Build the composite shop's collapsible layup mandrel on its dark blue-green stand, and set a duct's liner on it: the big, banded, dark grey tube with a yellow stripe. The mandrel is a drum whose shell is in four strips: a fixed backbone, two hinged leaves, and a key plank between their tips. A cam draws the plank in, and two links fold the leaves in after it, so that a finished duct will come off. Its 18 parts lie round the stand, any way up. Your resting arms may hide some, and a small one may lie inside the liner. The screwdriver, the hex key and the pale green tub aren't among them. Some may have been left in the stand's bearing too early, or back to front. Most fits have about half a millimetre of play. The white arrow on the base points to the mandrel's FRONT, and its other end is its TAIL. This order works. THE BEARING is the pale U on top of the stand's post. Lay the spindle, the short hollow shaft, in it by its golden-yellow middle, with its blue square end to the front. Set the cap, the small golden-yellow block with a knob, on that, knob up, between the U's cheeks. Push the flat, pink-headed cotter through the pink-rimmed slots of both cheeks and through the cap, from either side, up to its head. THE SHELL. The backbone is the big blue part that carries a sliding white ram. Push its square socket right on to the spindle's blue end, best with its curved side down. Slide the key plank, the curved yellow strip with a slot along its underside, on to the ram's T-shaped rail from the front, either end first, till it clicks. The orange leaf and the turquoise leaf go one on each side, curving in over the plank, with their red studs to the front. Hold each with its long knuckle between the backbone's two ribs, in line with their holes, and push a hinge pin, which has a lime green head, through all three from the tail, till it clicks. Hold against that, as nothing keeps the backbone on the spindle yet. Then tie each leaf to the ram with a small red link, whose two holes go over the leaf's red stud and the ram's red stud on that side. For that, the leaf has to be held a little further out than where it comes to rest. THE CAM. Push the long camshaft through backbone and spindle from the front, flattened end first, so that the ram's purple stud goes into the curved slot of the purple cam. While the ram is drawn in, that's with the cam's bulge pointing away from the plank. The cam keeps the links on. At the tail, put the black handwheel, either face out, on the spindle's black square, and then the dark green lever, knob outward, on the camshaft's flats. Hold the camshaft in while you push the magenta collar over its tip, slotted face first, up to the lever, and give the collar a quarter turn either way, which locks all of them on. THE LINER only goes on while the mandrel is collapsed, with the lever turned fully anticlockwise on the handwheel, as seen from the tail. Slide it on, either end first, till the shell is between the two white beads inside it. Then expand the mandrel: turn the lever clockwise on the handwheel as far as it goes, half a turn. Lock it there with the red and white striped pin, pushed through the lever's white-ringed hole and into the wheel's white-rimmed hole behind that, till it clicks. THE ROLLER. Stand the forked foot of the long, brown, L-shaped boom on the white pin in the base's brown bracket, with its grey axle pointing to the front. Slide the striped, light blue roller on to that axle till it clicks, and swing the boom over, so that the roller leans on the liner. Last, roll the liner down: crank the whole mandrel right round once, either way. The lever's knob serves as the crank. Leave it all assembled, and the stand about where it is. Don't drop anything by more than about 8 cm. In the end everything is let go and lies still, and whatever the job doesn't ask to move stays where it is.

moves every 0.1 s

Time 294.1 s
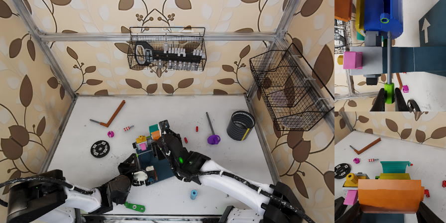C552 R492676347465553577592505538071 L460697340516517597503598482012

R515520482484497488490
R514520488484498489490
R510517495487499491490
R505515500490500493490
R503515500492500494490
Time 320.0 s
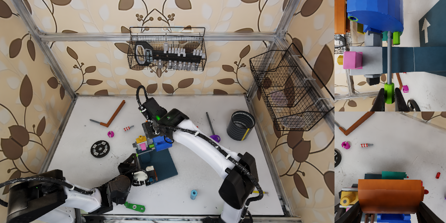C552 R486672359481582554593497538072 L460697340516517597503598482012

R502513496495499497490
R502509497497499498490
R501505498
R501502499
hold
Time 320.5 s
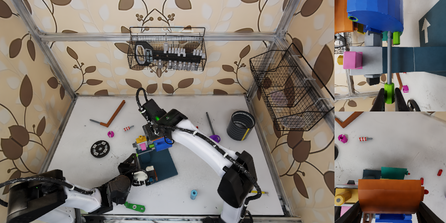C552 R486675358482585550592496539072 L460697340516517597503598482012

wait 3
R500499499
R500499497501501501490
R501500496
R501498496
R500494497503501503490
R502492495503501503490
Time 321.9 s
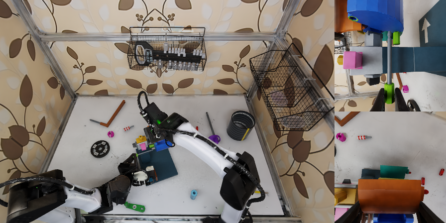C552 R487678358482584551592496539072 L460697340516517597503598482012

R504498488
R504500488
R504502487
R504503486
R505505486
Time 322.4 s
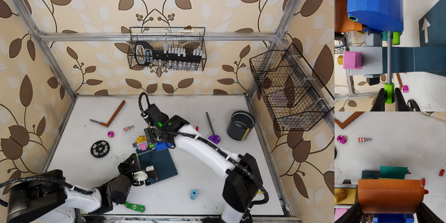C552 R487678357481582553593497538072 L460697340516517597503598482012

R505506485
R505507484497500498490
R505509484496500498490
R505510484496500497490
R505513483495499497490
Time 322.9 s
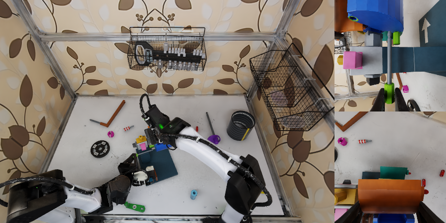C552 R487678357480581556593498537072 L460697340516517597503598482012

R506515483495499496490
R505514483494499496490
R505514483493499495490
R506513482493499495490
R506511482493499495490
R507510481493499495490
R507508481493499495490
R506506481493499495490
R506504481493499496490
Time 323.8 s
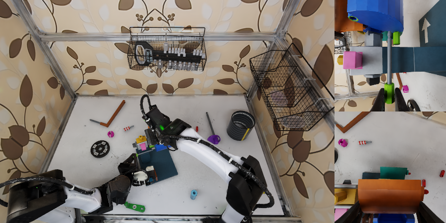C552 R487678357480580557593498536072 L460697340516517597503598482012

R506504481493499496490
R505504481493498496490
R505504481493498495490
R505504481493498495490
R505504481493498495490
R505504481493498496490
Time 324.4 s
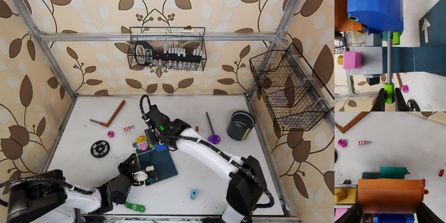C552 R487678357480580557593498536072 L460697340516517597503598482012

R506505483494498496490
R507506484494498496490
R506505487495499497490
R506503492496500498490
R504501499
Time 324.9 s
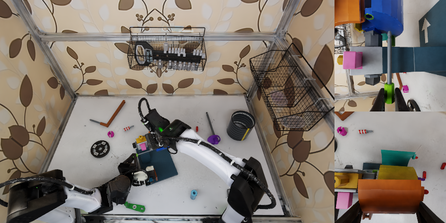C552 R489679351482585550592497539072 L460697340516517597503598482012

R501500504
R500499506
R500499507
R497497509504501502490
R495495511505501503490
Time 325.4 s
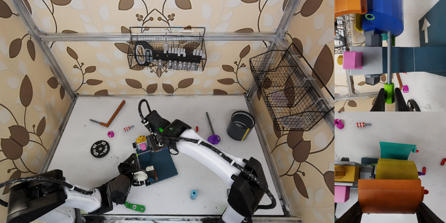C552 R490680349484587547592496539072 L460697340516517597503598482012

R494495510505501503490
R494496510505501503490
R495496510505501503490
R495496509504501502490
R499499505
R502502500
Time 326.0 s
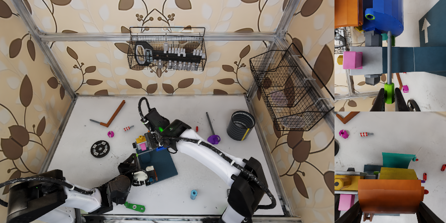C552 R488678352481583552592497538072 L460697340516517597503598482012

R503504498
R503504498
R502504498
R503503497
R503501497
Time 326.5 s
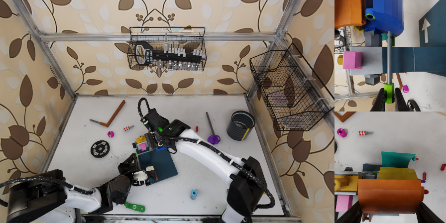C552 R488679352482584551592497538072 L460697340516517597503598482012

R502500498
hold
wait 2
R500498501503500501490
R499498502506500503490
R499499501508500503490
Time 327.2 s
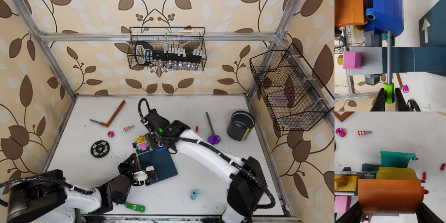C552 R488680352482583552593496538072 L460697340516517597503598482012

R500499499509500503490
R501498498509500503490
R501499498509500502490
R501500498509499502490
R501501498509499502490
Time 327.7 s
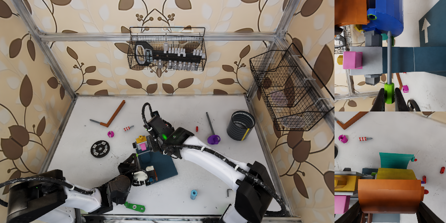C552 R489680352479578559593497537072 L460697340516517597503598482012

R501502498509499501490
R501501498509499501490
R501502498509500500490
R501503498509500501490
R501503498509500500490
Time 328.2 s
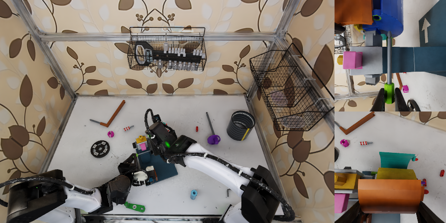C552 R489682351477572566593497537072 L460697340516517597503598482012

R501502499509499501490
R502502498509499500490
R502503498509499500490
R503504497508499500490
R503504497506499499490
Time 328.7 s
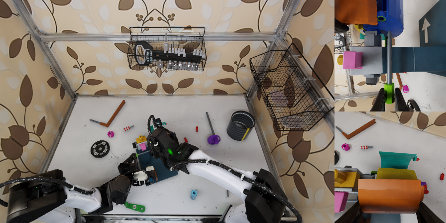C552 R490683350474565571593496537072 L460697340516517597503598482012

R504504497504499498490
R505505497503499498490
R506505497502500498490
R507504497502500497490
R507504498501500497490
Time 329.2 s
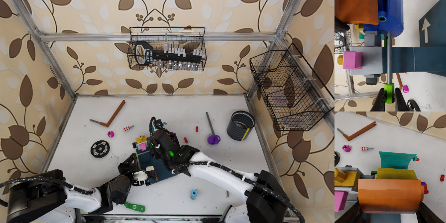C552 R490683350474563573593496537072 L460697340516517597503598482012

R508504498501500497490
R508505497501499497490
R508505497501499497490
R508505497501499497490
R509505498500500497490
R509505498500500497490
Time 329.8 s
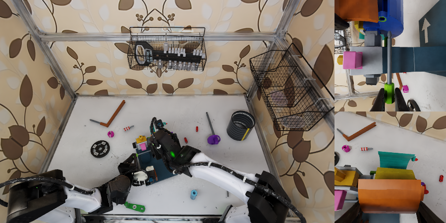C552 R490683350474563573593495537072 L460697340516517597503598482012

R509505498500500497490
R508505497
R507505497
R506505497
R505505497
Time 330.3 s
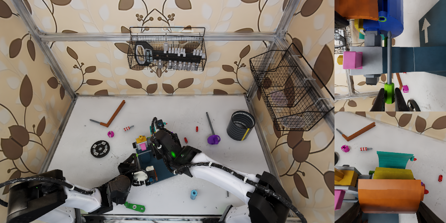C552 R491683350474562574593495537072 L460697340516517597503598482012

R504505497
R502505497
R501505497499499499490
R501504497
R501505497
R500504497
R500504497
R500504498
hold
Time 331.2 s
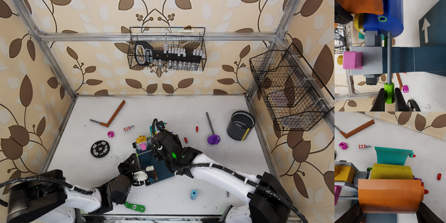C552 R492684349475563573592494538072 L460697340516517597503598482012

hold
hold
hold
hold
R498497500
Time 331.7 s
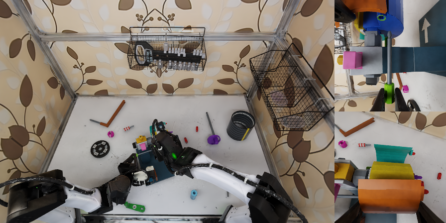C552 R493685349475564573592493538072 L460697340516517597503598482012

R498496501
R498496501
R498496501
R498497501 L501499499
R498497501 L502498498
R499497501500501502490 L503497498
R499498501 L503495499
R499498502499501503490 L504493498
R499498501499501503490 L505491498501500499490
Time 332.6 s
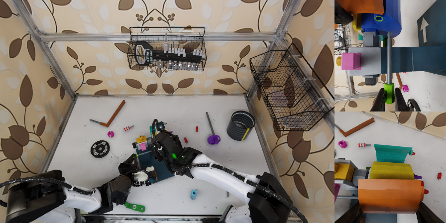C552 R493685349475564573592493538072 L461697339516518597502598482012

R499499501499501503490 L505490498501501498490
R499499501499500503490 L505490498
R500499501499500503490 L504491499
R500499501499500503490 L504493499
L503495500
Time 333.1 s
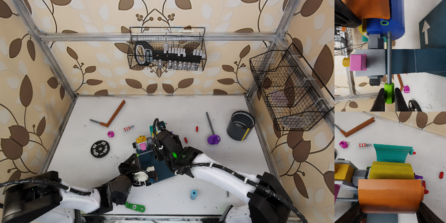C552 R493685349474565572593496538072 L462696339517517597502598482012

R500499501500501503490 L503495500
L503495500
R500499501 L503495500
R501500501500500502490 L503495499
R501500501499500502490 L501496500
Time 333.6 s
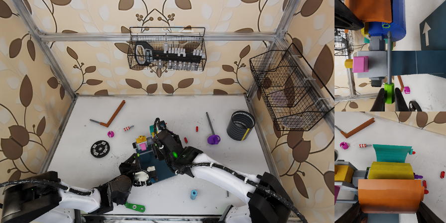C552 R493685349473565571593498537072 L462695339518517597503598482012

L500498500
R501500500499500502490
R501501500
hold
R501501500499501501490
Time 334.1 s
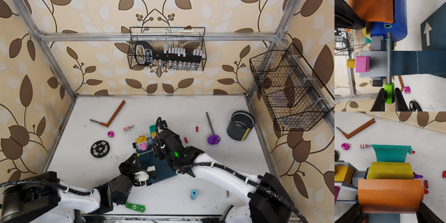C552 R493685350472565571593501537072 L462695339517517597503598482012

hold
R501502500499501501490
R501502500
R501502500
hold
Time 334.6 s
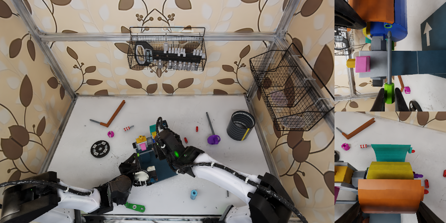C552 R493686350471565570593502536072 L462695339517517597503598482012

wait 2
L500500501499500499490
L501499501498500498490
hold
L502499500
L502501500
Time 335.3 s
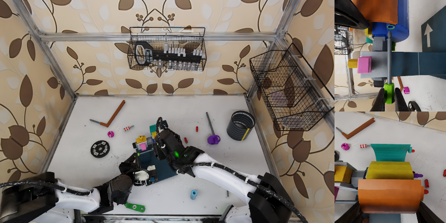C552 R493686350471565570593502536072 L463694339517518597505598481012

L502502500
L502501500
L503501500
L503501501
L503501501
L502502501
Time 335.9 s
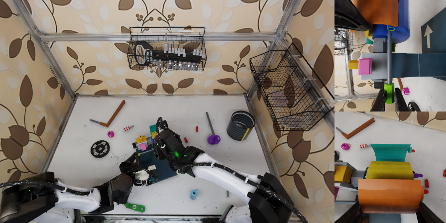C552 R493686350471565570593502536072 L463694339518518597506598481012

L502502501
L502503501
L502502501
L501502501
L501501501
